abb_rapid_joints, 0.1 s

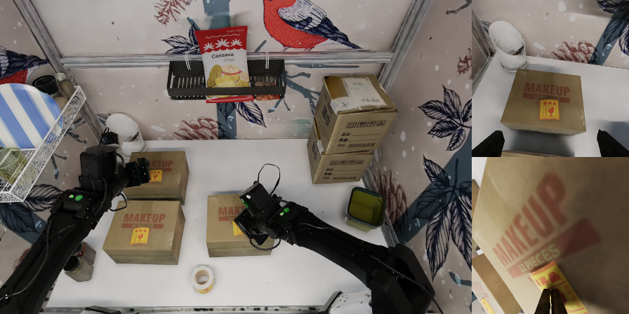R joints 42 79 56 -34 -3 84, 257 -67 146, 36 40 -84, -57 -61 -54, 0. L joints -12 71 68 -29 -9 -13, 384 249 305, 85 -3 -52, 4 -99 11, 82. Camera -116 -43 909, 65 -2 -76, -4 -100 -1
T_ROB_R: MoveAbsJ [41.6,78.7,55.6,-33.9,-3.3,84.3], vmax, fine, tool0;
T_ROB_R: g_MoveTo 0.0;
T_ROB_L: MoveAbsJ [-12.4,70.6,68.4,-28.9,-9.0,-13.2], vmax, fine, tool0;
T_ROB_L: g_MoveTo 81.9;

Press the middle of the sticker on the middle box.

T_ROB_R: MoveAbsJ [41.8,77.9,58.8,-39.3,-2.9,83.7], vmax, fine, tool0;
T_ROB_L: MoveAbsJ [-12.4,70.6,68.3,-28.9,-9.0,-13.2], vmax, fine, tool0;
T_ROB_L: g_MoveTo 80.4;
